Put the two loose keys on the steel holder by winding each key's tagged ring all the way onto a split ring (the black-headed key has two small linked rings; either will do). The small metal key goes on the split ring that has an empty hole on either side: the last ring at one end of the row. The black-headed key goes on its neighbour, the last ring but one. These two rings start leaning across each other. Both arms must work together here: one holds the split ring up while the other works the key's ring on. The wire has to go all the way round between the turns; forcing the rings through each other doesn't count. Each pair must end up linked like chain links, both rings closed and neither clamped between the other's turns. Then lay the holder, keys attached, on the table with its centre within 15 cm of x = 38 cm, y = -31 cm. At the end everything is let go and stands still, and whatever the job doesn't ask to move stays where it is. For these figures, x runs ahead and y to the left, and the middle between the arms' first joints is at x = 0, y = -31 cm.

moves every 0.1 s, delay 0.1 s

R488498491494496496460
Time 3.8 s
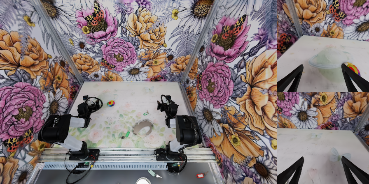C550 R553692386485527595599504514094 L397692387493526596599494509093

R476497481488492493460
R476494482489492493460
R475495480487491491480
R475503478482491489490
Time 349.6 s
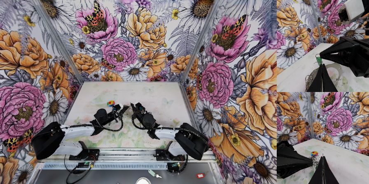C550 R486662358441492580581499559001 L479665353582501557556523420002

L500505500
L500506500
L499506500
L499506500
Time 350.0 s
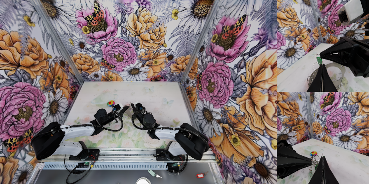C550 R486663358442492581581498558001 L479664353582501557556523420002

L499505500
L499504500
L500502500
hold
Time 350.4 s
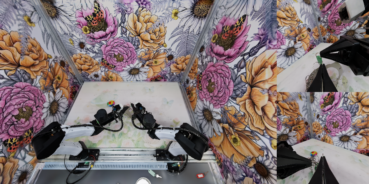C550 R486663358442492581581498558001 L479665353582501558556523420002

hold
hold
hold
hold
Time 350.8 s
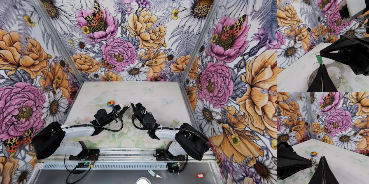C550 R486662358442492581581498558001 L479665353582502558556523420002

hold
hold
hold
hold
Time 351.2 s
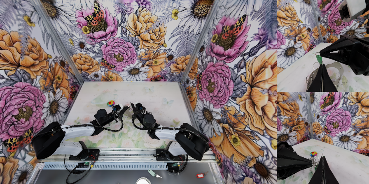C550 R486662358442492581581498558001 L479665353582502558556523420002

hold
hold
hold
hold
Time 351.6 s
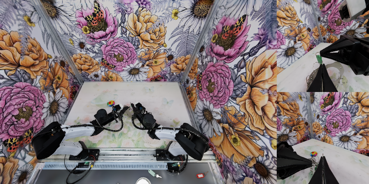C550 R486662358442492581581498558001 L479665353582502558556523420002

hold
hold
hold
hold
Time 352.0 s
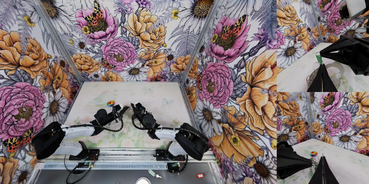C550 R486662358442492581581498558001 L479666353582502558556523420002

hold
hold
hold
hold
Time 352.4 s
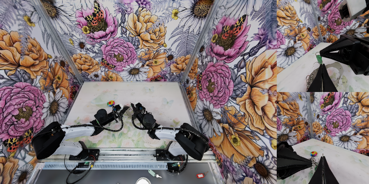C550 R486662358442492581581498558001 L479666353582502558556523420002

hold
hold
hold
hold
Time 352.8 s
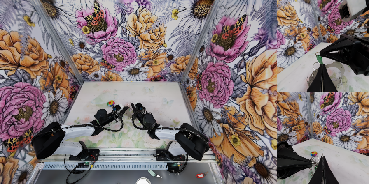C550 R486662358442492581581498558001 L479666353582502558556523420002

hold
hold
hold
hold
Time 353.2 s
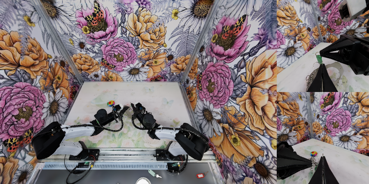C550 R486662358442492581581498558001 L479666353582502558556523420002

hold
hold
hold
hold
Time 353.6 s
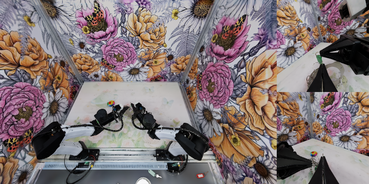C550 R486662358442492581581498559001 L479666353582502558556523420002

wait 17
R500499501
R499499501
R498499501
R497498501
R495498500
R494498499
R494498499
R494497500
R495497501
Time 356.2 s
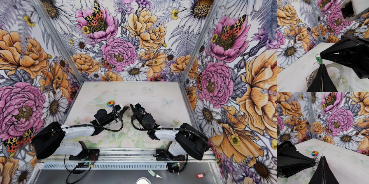C550 R484663357440492580580498560001 L479666353582502558556523420002

R497497503
R498497504
R497497504
R497497504
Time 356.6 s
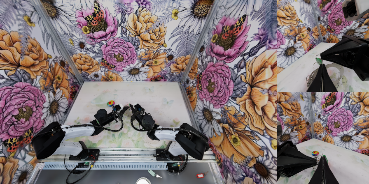C550 R484663356441492580580498560001 L479666353582502558556523420002

R497497504
R498498504
R499500503
R499502502
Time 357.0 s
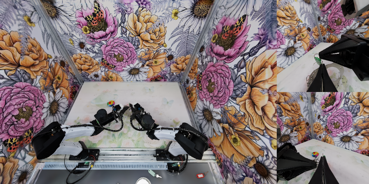C550 R483662357441492580581499559001 L479666353582502558556523420002

R500501501
hold
hold
hold
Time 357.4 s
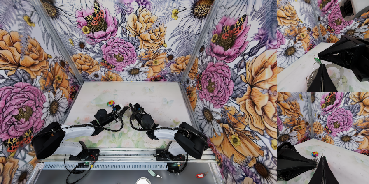C550 R483662357442492581581498558001 L479666353582502558556523420002

R501499499
R501500498
R502500497
R503500496
R503501495
R504501493
R505502493
R506503492
R505505494
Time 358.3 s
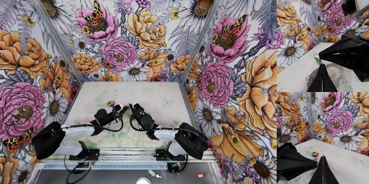C550 R483662356442492581581498558001 L479666353582502558556523420002

R505504495
R504503495
R504503495
R504503495
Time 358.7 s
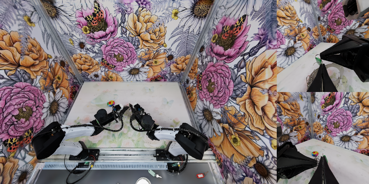C550 R484662356442492581581498558001 L479666353582502558556523420002

R503501497
R502499498
hold
hold
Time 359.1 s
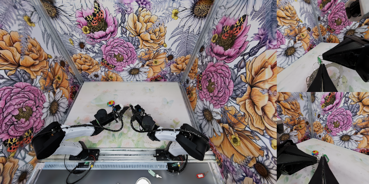C550 R485663355442493581581498558001 L479666353582502558556523420002

hold
hold
hold
hold
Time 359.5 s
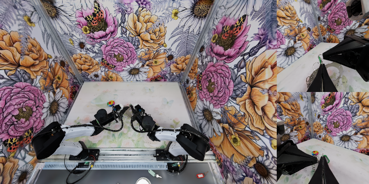C550 R485663355442492581581498558001 L479666353582502558556523420002

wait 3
R499503500
R499504501
R499506501
R498509502
R497510501
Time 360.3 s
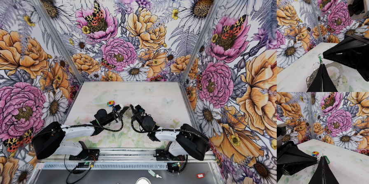C550 R485662355442490581581499559001 L479666353582502558556523420002

R497509501
R497506500
R497506500
R497507500
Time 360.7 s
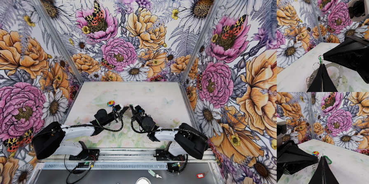C550 R484663354441490580581499559001 L479666353582502558556523420002

R497508501
R497508501
R497508502
R497508501
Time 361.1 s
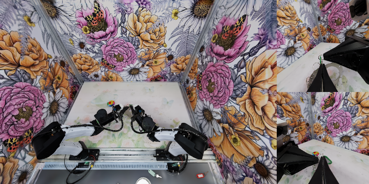C550 R484663354442490581581499558001 L479666353582502558556523420002

R497508501
R498505500
R497504500
R497503499
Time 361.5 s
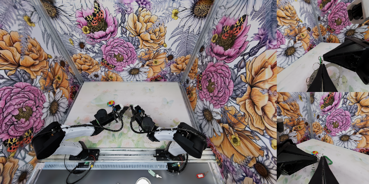C550 R485664355443491582582499557001 L479666353582502558556523420002

R497503499
R498502499
R498502499
R498502499
R498501499
R498500499
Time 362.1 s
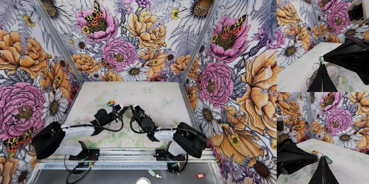C550 R484664355443491582582499557001 L479666354581502558556523420002

R498500499
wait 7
R498501499500499500506
R497501498
R498501497
R498501496
R499502495
R500502494
R501502493
R502503492
R502503492
R501503493
R501503493
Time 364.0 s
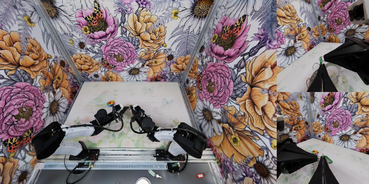C550 R485665354443492582582498557001 L479666353581502558556523420002

R501502494
R500502494
R499502496
R499502497 L498499502
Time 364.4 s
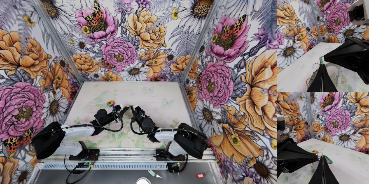C550 R485665354443491582582498557001 L479666353582502557555523419002

R498502498 L498499503
R498502498 L498499502
R498502498 L499499502
R498502498 L499500502
R498502498 L498499502
R498502498 L499499502
R498502498 L499499502
R498502499 L499499502
R498502499 L499499502
R498502499496499497500
R498501499492499494500
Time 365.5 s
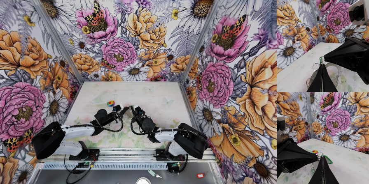C550 R486665353444491582582499557001 L479666352583502556554523419002

R497501499489499492500 L499500502
R496502501487499491500 L498499503
R495504502486499491500 L497501503
R495505501485499490500 L497502503
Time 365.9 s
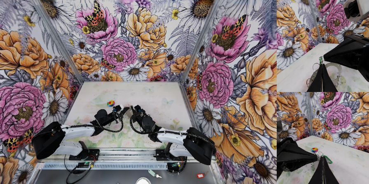C550 R486664353443501582582497557001 L480665352583501556554523419002

R496505501484499490500 L497502503
R497506500484499490500 L498502502
R497506499487499493500 L498502502
R498506499491498496500 L498502502
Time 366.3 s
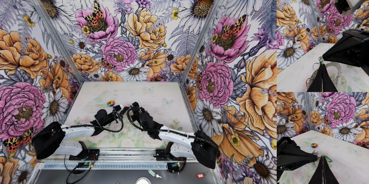C550 R485663353445516582583496556001 L480665352582501557555523420002

R498506498494498498500 L498502502
R498506498495498499500 L498502502
R498504499496498500500 L498500502
R498503499496498500500 L498499502
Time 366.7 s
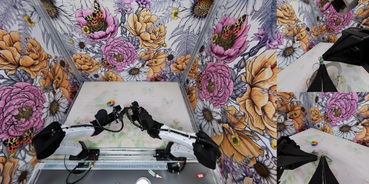C550 R485664353446520581583497556001 L480666352583503556554522419002

R497502499497498500500 L498499502
R497502499498498500500 L498498502
R498502499 L498498502
R498502499 L499498502
